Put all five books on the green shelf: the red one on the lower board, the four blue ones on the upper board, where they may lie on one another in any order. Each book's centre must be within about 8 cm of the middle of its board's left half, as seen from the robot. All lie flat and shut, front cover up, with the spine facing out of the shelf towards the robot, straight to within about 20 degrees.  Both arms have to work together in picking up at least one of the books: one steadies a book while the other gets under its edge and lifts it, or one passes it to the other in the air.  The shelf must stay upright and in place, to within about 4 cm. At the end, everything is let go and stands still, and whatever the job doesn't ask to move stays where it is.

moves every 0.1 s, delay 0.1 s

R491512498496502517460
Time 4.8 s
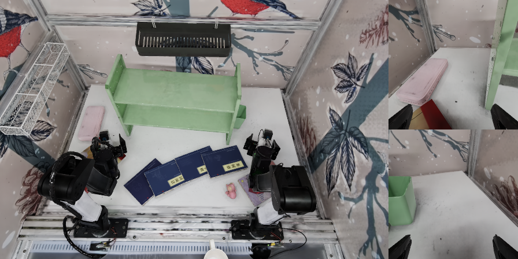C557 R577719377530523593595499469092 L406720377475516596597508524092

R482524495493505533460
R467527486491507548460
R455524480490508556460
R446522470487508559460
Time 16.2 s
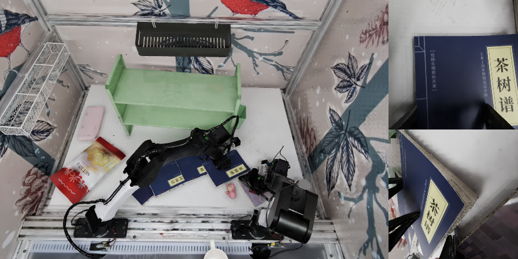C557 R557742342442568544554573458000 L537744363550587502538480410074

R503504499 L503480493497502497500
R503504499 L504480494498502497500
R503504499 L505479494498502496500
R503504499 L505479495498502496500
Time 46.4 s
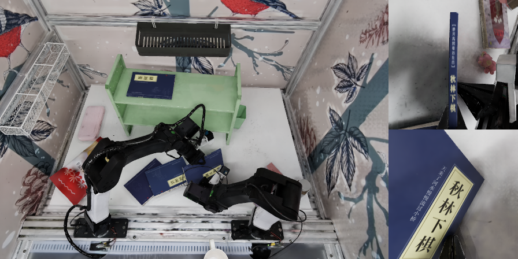C557 R521742339507567574583538459000 L512725352562577486543452424006

R516491483498502496500 L498481492496501501494
R513483481498500498500 L496469497499500502494
R506475483498500501500 L493463505504498504494
R474460489495498521500 L476444518520493506494
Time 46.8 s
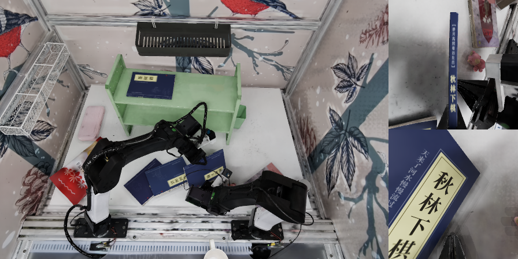C557 R524741334508571570584533457000 L513719349562576481540448425006

R444447493491496539500 L459427528534488507494
R422446491484492548500 L447411527541483505494
R415451486478488548500 L444403526543480502494
R425474486476487535500 L446409520535474497494
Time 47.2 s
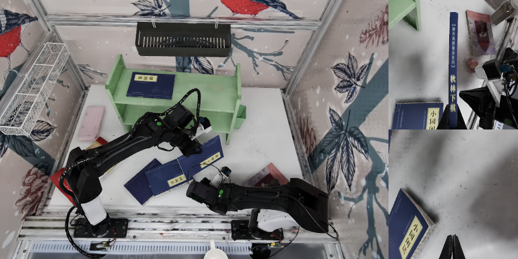C557 R513731330482578560573551456000 L505694352565576504545466417006

R432489488476487525500 L449417516527469494494
R447501495482491514500 L452422515515461485494
R458507500487494508500 L453421515506455476494
R470497505496497507500 L453425525496449466494
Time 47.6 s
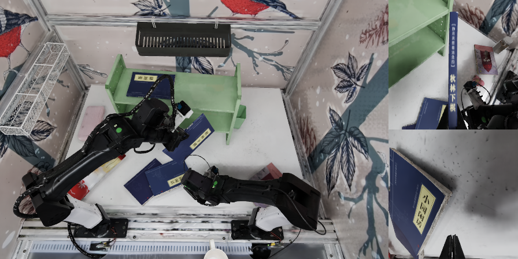C557 R500735327464587534569549446000 L492666350570562535559478422006

R478487510503499507500 L453429533489444460494
R481478512506500508500 L455445544486441458494
R481476514507501508500 L456457553484439458494
R482476514507501508500 L454471560486437459494
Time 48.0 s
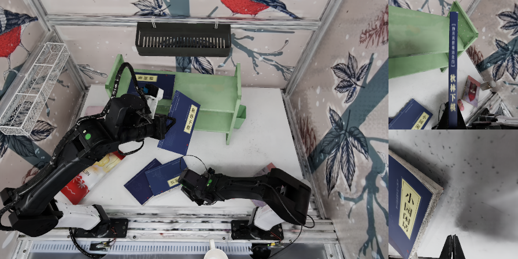C557 R498739326465590527570544445000 L482648352567546558573446458006

R482477514507501508500 L452476563488434460494
R483477513507501508500 L449484569494431462494
R483477513508501508500 L445490573498429464494
R485479512507501507500 L440497572505427467494
